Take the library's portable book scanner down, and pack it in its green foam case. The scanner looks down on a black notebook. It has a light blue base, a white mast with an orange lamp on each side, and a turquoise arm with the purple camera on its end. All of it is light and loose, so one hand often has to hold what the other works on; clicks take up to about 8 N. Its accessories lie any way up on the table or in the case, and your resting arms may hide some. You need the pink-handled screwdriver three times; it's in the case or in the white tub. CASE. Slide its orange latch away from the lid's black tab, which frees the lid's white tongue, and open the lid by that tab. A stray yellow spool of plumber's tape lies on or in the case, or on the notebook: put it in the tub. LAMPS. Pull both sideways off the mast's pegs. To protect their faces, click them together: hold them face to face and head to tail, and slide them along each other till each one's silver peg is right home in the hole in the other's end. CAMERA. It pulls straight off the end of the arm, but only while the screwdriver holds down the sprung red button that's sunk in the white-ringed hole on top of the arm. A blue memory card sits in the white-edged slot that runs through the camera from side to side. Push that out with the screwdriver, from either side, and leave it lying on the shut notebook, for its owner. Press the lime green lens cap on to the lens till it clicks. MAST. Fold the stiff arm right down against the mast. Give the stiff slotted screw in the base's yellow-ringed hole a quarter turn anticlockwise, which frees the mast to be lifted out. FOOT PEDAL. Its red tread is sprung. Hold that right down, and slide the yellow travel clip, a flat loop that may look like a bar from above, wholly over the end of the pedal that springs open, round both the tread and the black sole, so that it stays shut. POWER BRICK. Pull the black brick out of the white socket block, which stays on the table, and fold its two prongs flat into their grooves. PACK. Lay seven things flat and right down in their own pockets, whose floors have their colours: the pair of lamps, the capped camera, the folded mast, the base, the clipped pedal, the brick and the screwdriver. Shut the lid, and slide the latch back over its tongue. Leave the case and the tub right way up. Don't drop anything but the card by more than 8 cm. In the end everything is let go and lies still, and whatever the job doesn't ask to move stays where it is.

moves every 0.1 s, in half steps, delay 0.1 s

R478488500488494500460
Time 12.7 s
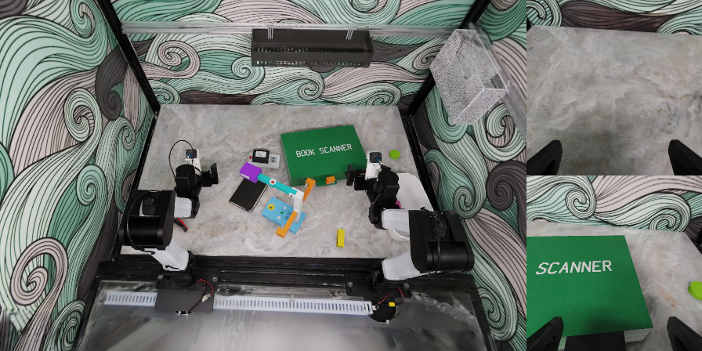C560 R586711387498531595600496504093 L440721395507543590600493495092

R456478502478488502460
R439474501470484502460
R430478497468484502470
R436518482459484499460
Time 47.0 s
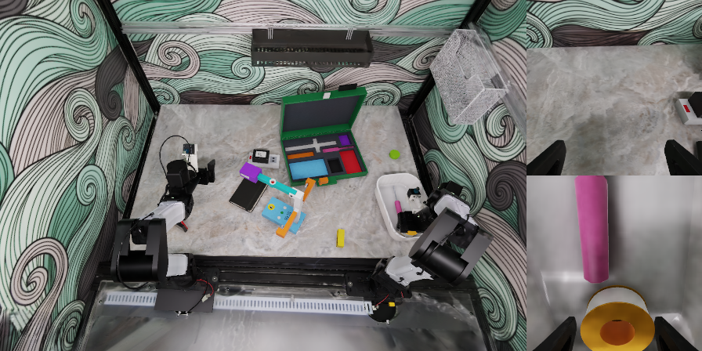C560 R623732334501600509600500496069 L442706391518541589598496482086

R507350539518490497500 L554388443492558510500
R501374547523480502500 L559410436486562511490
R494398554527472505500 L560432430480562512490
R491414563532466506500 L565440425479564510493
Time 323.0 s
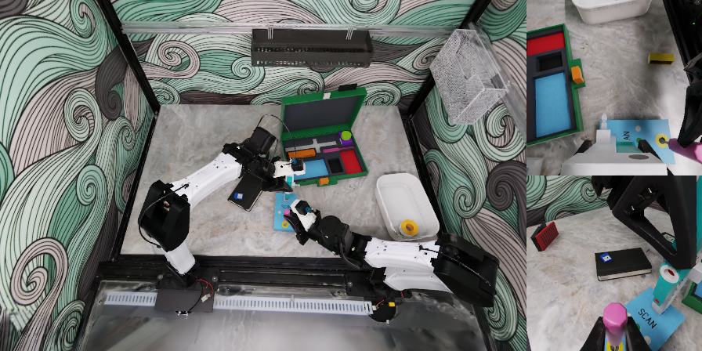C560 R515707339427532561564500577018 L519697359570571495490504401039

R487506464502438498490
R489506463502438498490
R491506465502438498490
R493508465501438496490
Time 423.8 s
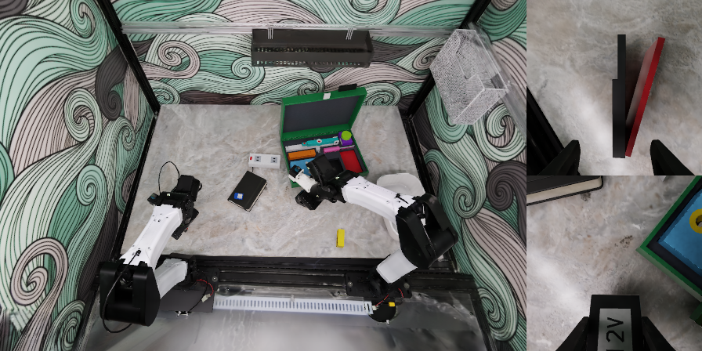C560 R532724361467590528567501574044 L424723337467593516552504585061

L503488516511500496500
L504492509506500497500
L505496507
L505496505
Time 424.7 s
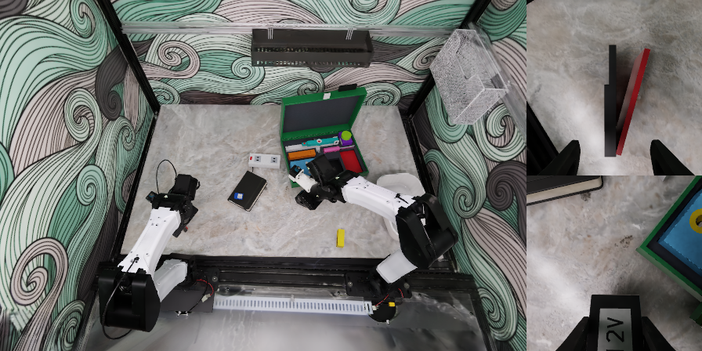C560 R532724361467590528567501574044 L424721339468592521552499585061

hold
hold
R495504507511498506490
R492510514520496510490
R494516509518498509490
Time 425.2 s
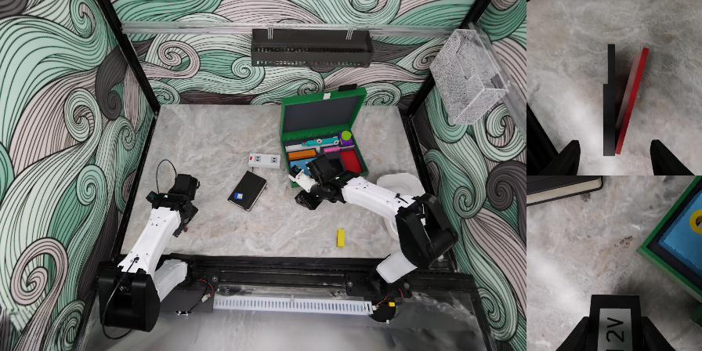C560 R532725361467590529567501574044 L424721339468592521552498585061

R492508510514498508490
R488494521516498511490
R490494522519500513490
R490494522521500516490
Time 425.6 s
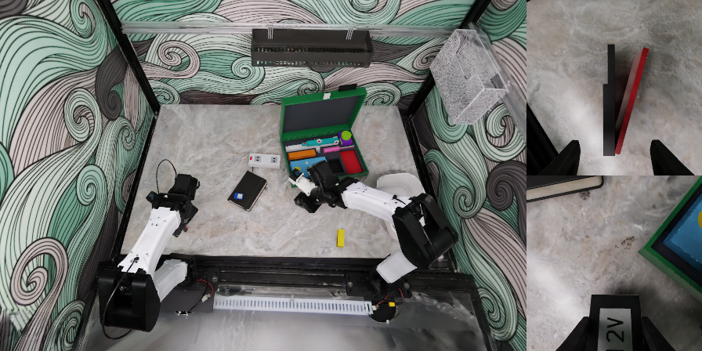C560 R532728362464587533567500574044 L424721339468592521552498585061

R490494522522500518490
R490490520524500522490
R492486520527500525490
R491482518530498529490
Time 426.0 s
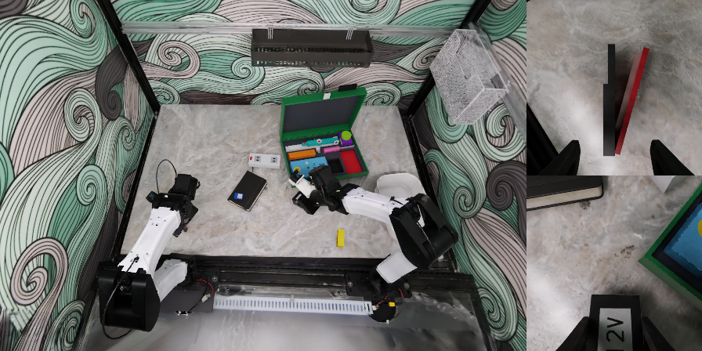C560 R530730363458582539566498575044 L424721339468593521552498585061

R493478516530498531490
R495480515530498531490
R497482515530500531490
R500488512528500529490
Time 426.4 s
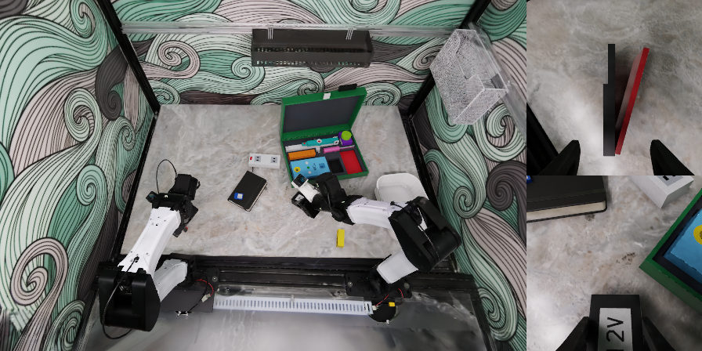C560 R530731363448571547566498575044 L424721339468593521552498585061

R501494508525500526490
R500492510518502519490
R503496507510502512490
R507502503505502507490
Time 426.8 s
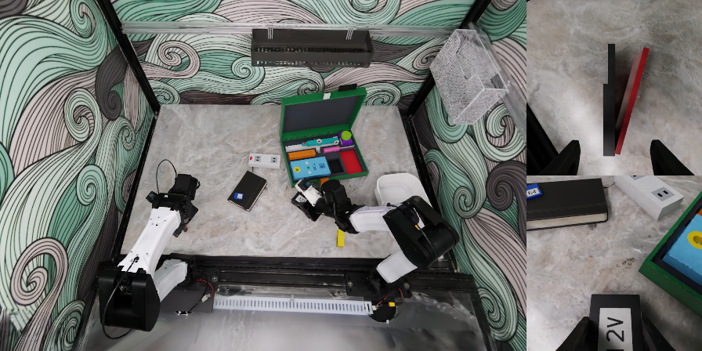C560 R530731362442561553565497576044 L424721339468593521552498585061

R508506500503502506490
R512510498
R513516495499504504490
R515518493
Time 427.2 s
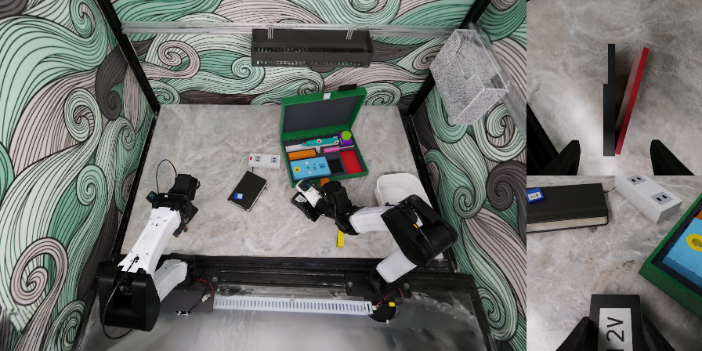C560 R530731363440559554565496576044 L424721339468593521552498585061

R515518493496504501490
R515520493494504499490
R515520493493504497490
R515520493493504497490
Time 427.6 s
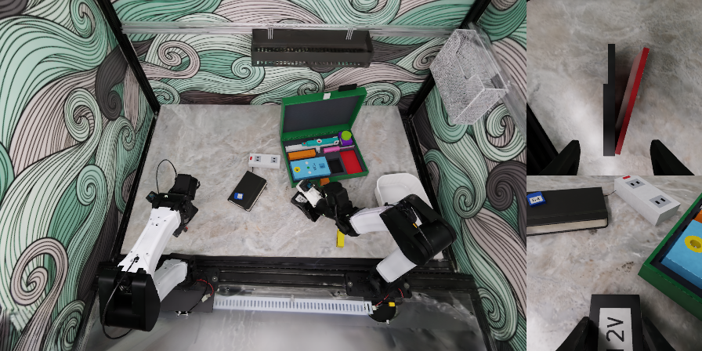C560 R530731363439557555565497576044 L424721339468593521552498585061

R515520493493502497490
R515520493493502497490
R515520493493502497490
R513518492495502495490
R513518492495502493490
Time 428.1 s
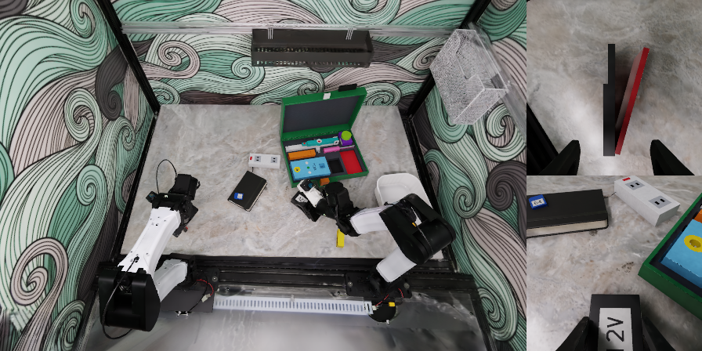C560 R530731363438556555565499576044 L424721339468593521552498585061

R511520492495502493490
R511518492495502493490
R511518492495502493490
R511518492495502493490
R511518492495502493490
R509516494495502495490
R509514494495502495490
R509514494495502495490
R509514494495502495490
R509514494495502495490
R509514494495502495490
R509514494495502495490
R509514494495502495490
R509514494495502495490
R509514494495502495490
R509514494495502495490
R507518497495502495490 L494514503
R507520497495502495490 L489528506
R503524495495502495490 L487540508
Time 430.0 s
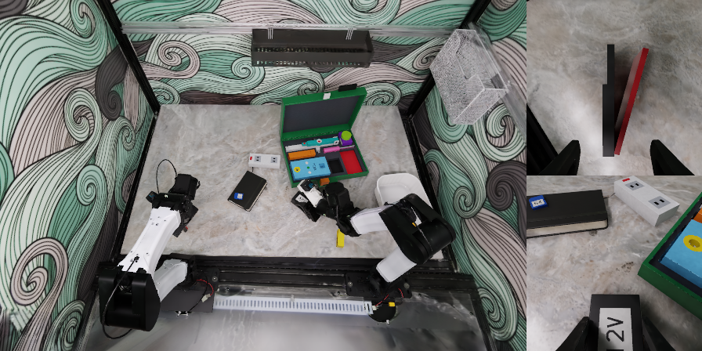C560 R530731363438556555565499576044 L424721340468592521552498585061

R501526496495500495490 L485550505
R501526496495500495490 L491538504
R503528493493500495490 L493532507
R504528491491502494490 L494530509500506498500
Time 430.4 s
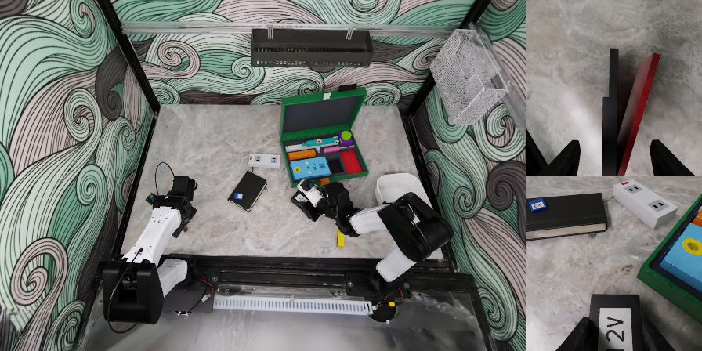C560 R529731363437554556565498576044 L422726341467592521551499586061

R504528489491500494490 L493534503
R506528489491500494490 L496530499
R506528489491502494490 L498526500
R506528489491500494490 L498526500
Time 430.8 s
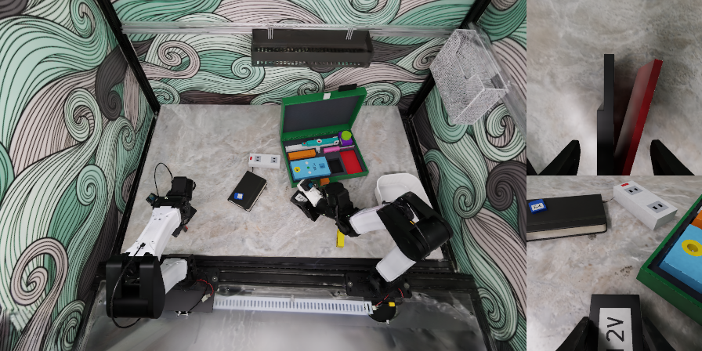C560 R529731364437554556565498576044 L421729342468592521552499585061

R506528489491500494490 L496528499
R506528489490500492490 L495530497
R506528489490500492490 L495528497
R506528489490500492490 L499522496
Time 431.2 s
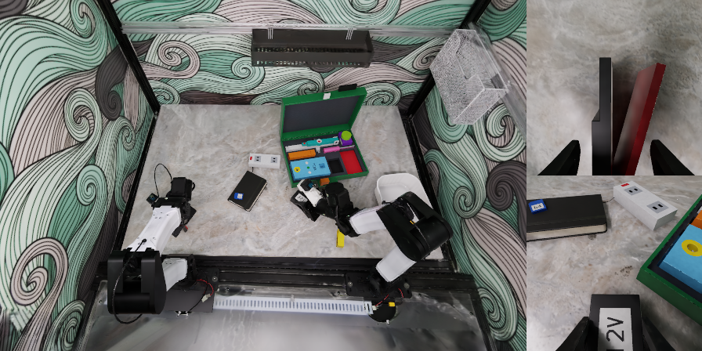C560 R529731364437554556565498576044 L420732343468592521552499585061

R506528489490500492490 L501516496
R506528489490500492490 L501514496
R506528489490500492490 L501514494
R506528489490500492490 L502514491
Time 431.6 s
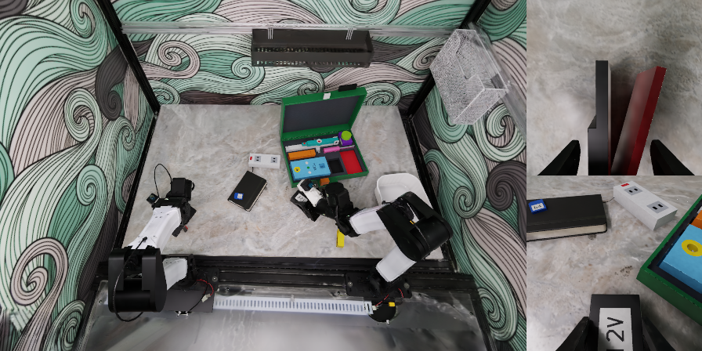C560 R529731364437554556565498576044 L420732343468592522552498585061

R506528489490500492490 L502514489
R506528489490500492490 L500510490
R506528489490500492490 L501506494
R506528489490500492490
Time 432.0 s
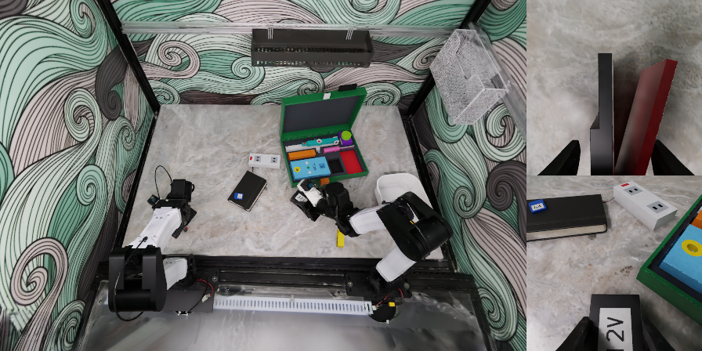C560 R529731364437554556565498576044 L420734342469593521553499585061

R506528489490500492490
R506528489490500492490
R506528489490500492490
R506528489490500492490
R509536484483502487490 L500500500500500502460
R513542481478502482490 L500500500500500502460
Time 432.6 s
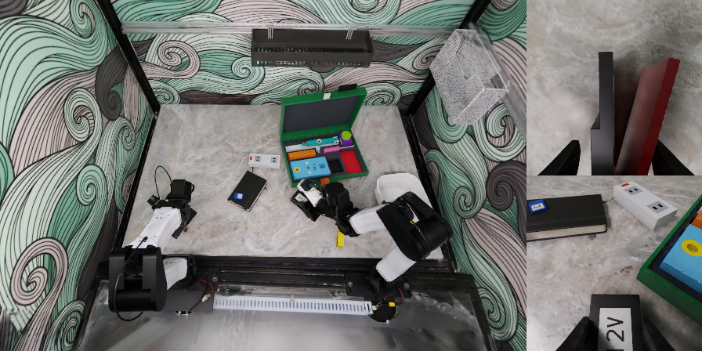C560 R529731364437554556565498576044 L420734342469593521553499585051

R513542481478502482490 L500500500502500500460
R513538483478502480490 L498500500500500500478
R513534483480502479490 L500500500500500500484
R514530485482504479490 L500500500500500500483
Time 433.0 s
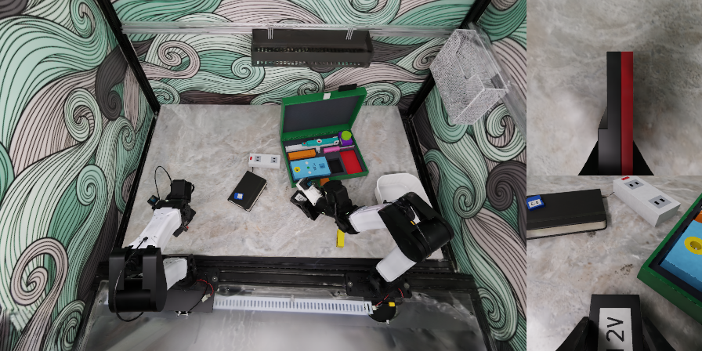C560 R529731364438558554565499576044 L420734342469593521553499585018

R512524486484502481490 L500500500500500500483
R510518488489502484490
R508514490491502485490
R508516490492502487490
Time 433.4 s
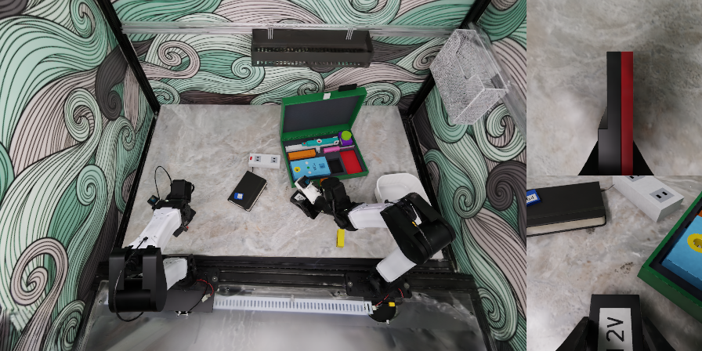C560 R529731364441562552566500575044 L420734342469593521553499585018

R508516490494502489490
R508516490494502489490
R508516490494502489490
R508516490494502489490
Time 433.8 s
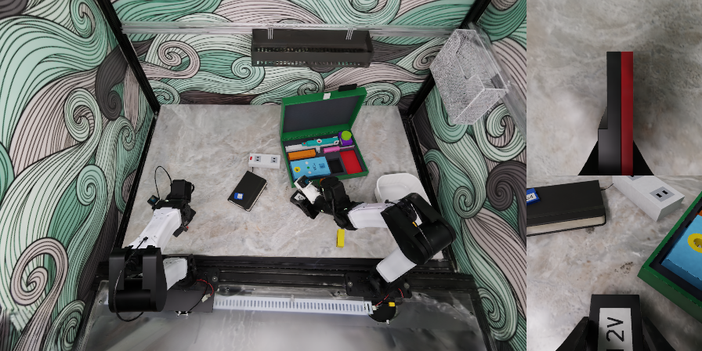C560 R529731364441562551566500575044 L420734342469593521553499585018

R508516490494502489490
R508516490494502489490
R508516490494502489490
R508516490494502489490
R508516490494502489490
R508516490494502489490
R510516490494502489490
R508516490494502491490
R509508494497502493490 L500472500
R508502500499502496490 L500446500
R506480501 L520424500499512494490
R502460502500500500490 L542414504496522489490
R500430502 L560430495489532484490
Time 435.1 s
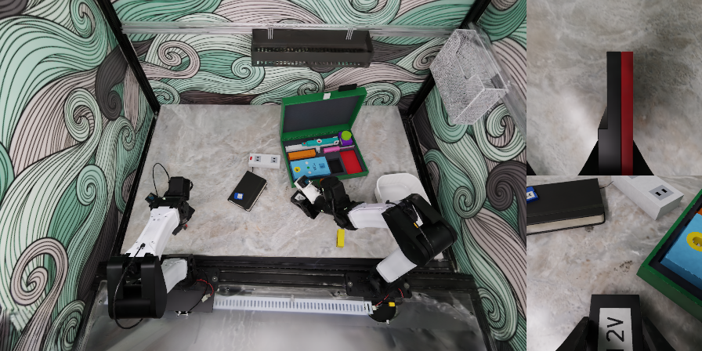C560 R530731364443564551566500575044 L421727342471593522555498584018

R494406503 L568450485482538481490
R486402513508496509490 L551472480483528485490
R492386542515504517490 L547476481487526484490
R499374571521512525490 L546476487489526486490
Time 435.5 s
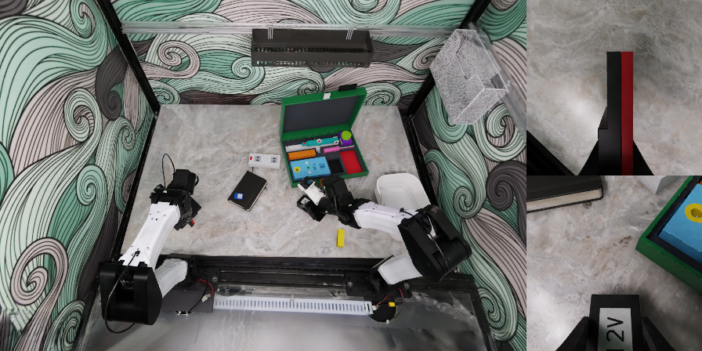C560 R535730359451575545568501573044 L430721342482596520568497574018

R488374576527510527490 L538476495494520489490
R485362584532512529490 L538472499495520487490
R472372568532506529490 L525478501496514491490
R485372582530514531490 L535476500494518489490
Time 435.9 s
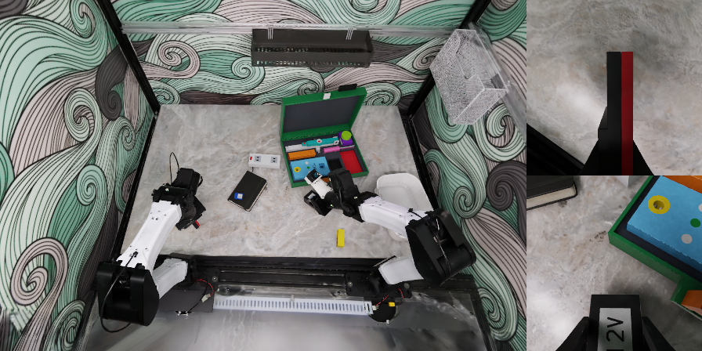C560 R541727362457578546574502567044 L435719340489598518575496566018

R480378579533510533490 L527480501497514493490
R495374593533518533490 L537478501494520489490
R481380583534510530490 L525482501496514491490
R491376593534516530490 L533478502496518489490
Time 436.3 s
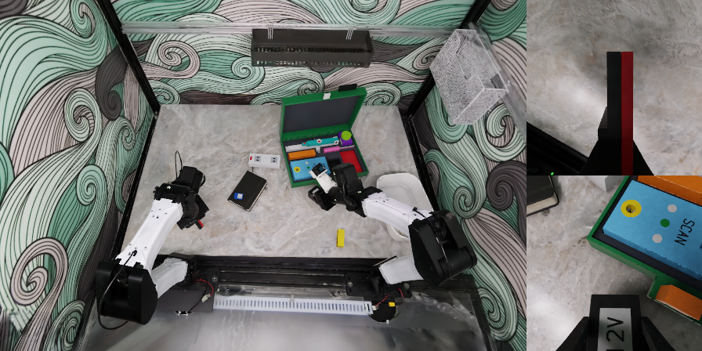C560 R545724366460578548580504560044 L440718340495599516579494561018

R481382583536510530490 L525480501497514493490
R496388596534516528490 L537478501496520489490
R510392606534522528490 L545476500493524485490
R503392603534518528490 L536480499495520487490
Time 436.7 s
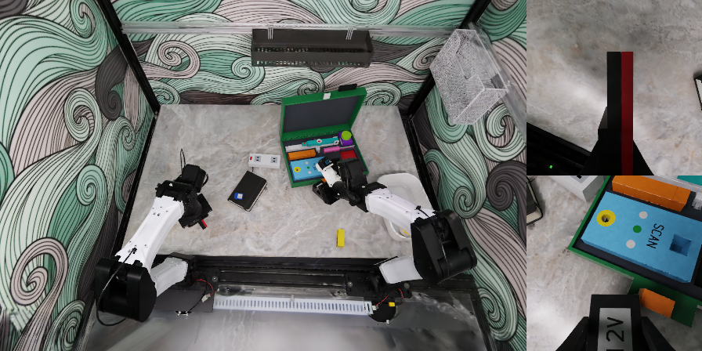C560 R549722371463578550585506553044 L444717339500599513584492554018

R508390608537522526490 L541478501495520487490
R513394614537524526490 L544480498493522485490
R511396612539522523490 L538480499494518489490
R510394606544520518490 L525482501497512493490
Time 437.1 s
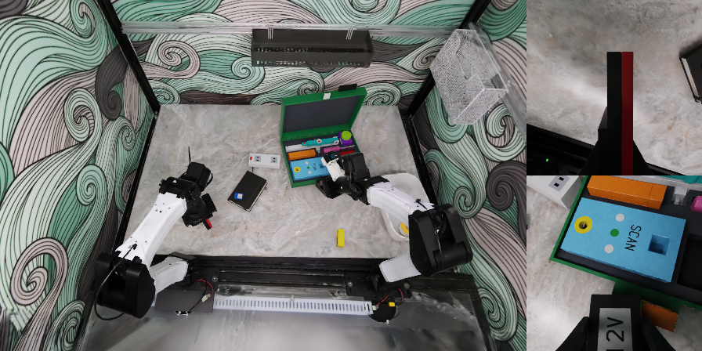C560 R552722374464579549588512546044 L449715339507599510588489545018

R510396606549518513490 L513484502499506494490
R512396606551516511490 L507486503
R512396606551516511490 L507486505
R509396604551516511490 L507486505
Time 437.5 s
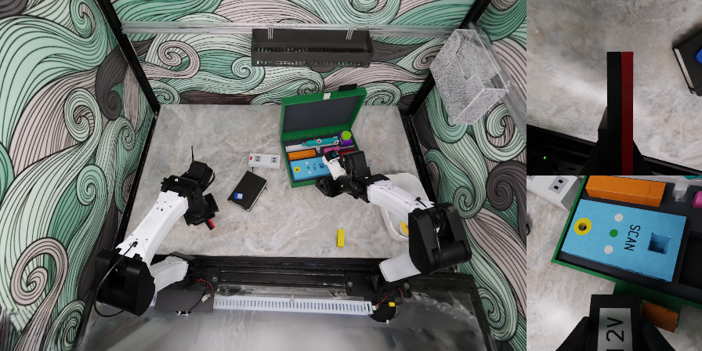C560 R552722374463580548588515544044 L451715339509599508590488542018

R511396604551516511490 L505488505
R512396606551516511490 L502494502
R511396604551516511490
R509396604551516511490
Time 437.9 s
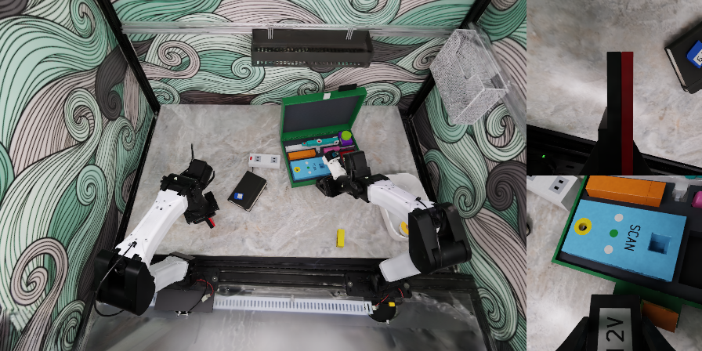C560 R552721374462579548588515544044 L452713339510599509590487542018

R511396604550516509490
R511396604550516509490
R511396604550516509490
R500500500500500500490
hold
R501498504
R500494508
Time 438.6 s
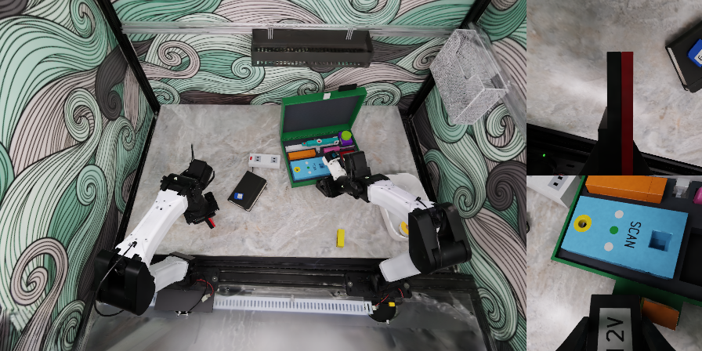C560 R552722374463580547588515544044 L452713339511599508590487542018

R500492510
R493480507505502503490 L524500498497512493490
R486468503 L548500495491526485490
R491446504505502503490 L566500494488536480490
R497424507507504503490 L576498492487540476490
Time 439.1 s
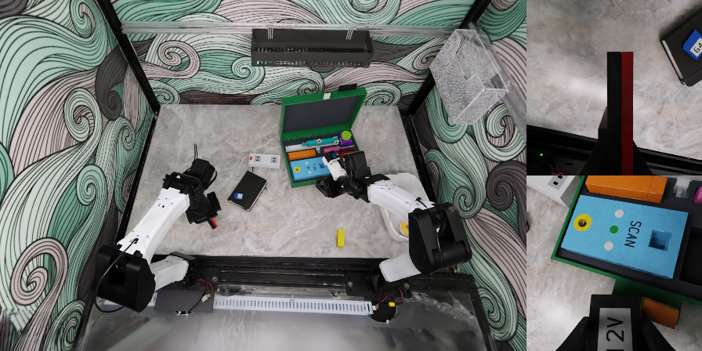C560 R553722373463581546589515544044 L455714339514599505592485536018

R496400513509502506490 L577498490487542474490
R491376528516502509490 L577496490489542474490
R481344550529500515490 L580496491489542472490
R472354558536498520490 L558496493492530479490
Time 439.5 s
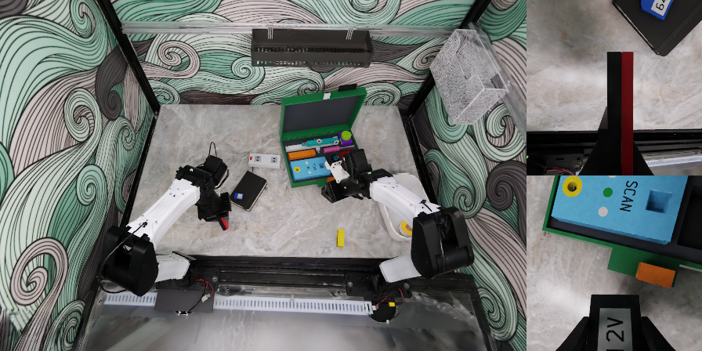C560 R556720367471589535591514540044 L466714337524597493596478518018

R473358554536498520490 L558496493492530477490
R474386548532498520490 L564496492492532477490
R471396550532496520490 L575496490489538474490
R469402555537496522490 L581496489487542472490
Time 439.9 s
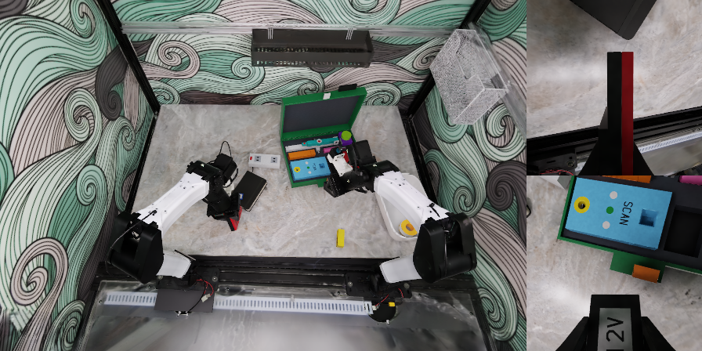C560 R557712367472589535591513539044 L475714336530594483595470503018

R468404555539496521490 L579494489486542470490
R466404559539496521490 L575494488486540470490
R465402562541496523490 L566492486487536472490
R466410557539496521490 L556492485487530476490
